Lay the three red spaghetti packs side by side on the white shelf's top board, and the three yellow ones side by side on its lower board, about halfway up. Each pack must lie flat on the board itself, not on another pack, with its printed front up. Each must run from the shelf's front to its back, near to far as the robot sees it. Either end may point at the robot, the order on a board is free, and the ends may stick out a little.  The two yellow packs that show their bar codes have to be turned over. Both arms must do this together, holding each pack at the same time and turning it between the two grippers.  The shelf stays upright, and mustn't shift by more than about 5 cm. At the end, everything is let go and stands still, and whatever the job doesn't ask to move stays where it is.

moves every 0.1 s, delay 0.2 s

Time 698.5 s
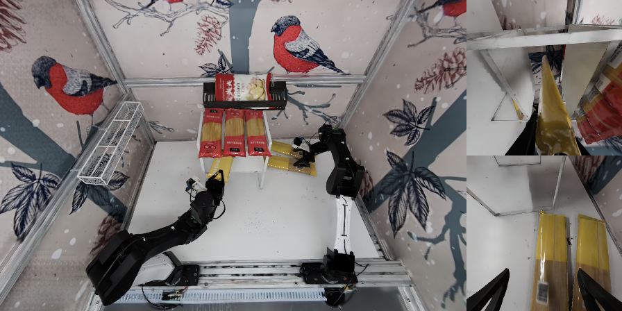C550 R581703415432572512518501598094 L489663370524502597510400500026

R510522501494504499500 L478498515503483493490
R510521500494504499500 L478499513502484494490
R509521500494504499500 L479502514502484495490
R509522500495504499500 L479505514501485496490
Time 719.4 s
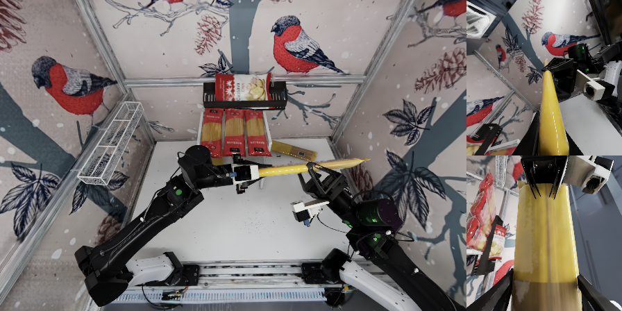C550 R547602330431454556505420441079 L530606325599497512511568428017

R510457492535505511490 L499478497528499505490
R510460493534505511490 L500479497527499505490
R511462493533505511490 L501480497527499505490
R511464493532505510490 L501481496527499505490
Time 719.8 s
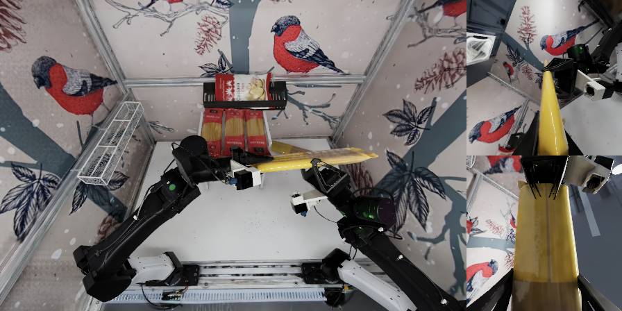C550 R547594329433437539509440420079 L529597325599497513509587451017

R511466494528505510490 L502483496524499504490
R510468495525505509490 L501485497521499504490
R506482500515504506490 L499484496515500500490
R503493506507504504490 L496481495512500497490
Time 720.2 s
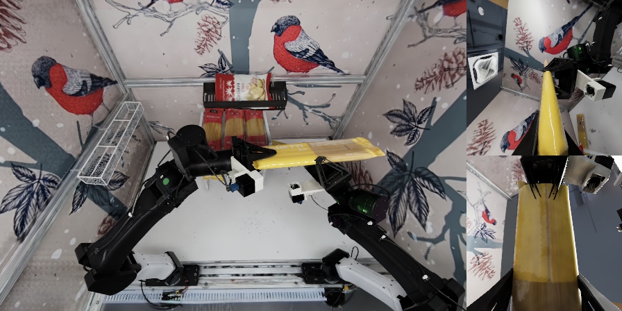C550 R547587328435427522511463408079 L529591325599497513506597475017

R498504514500503501516 L494477493509500493490
R496509518496503499516 L491471492509500491490
R494512522494502498515 L489466491509500489490
R503512522493504502500 L488464492517499489490
